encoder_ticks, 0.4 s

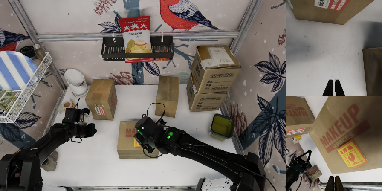R joints 55 76 63 -39 7 95, 226 -29 203, 45 43 -78, -54 -57 -62, 0. L joints -5 83 49 -27 18 -7, 332 221 98, 42 -35 -84, -12 -94 33, 0. Camera -116 -43 909, 65 -2 -76, -4 -100 -1
2669,2907,2763,1604,2131,3128,0,1986,2998,2605,1746,2256,1963,0

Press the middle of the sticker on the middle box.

2624,2972,2778,1606,2068,3087,0,1819,2989,2553,1808,2361,1981,0
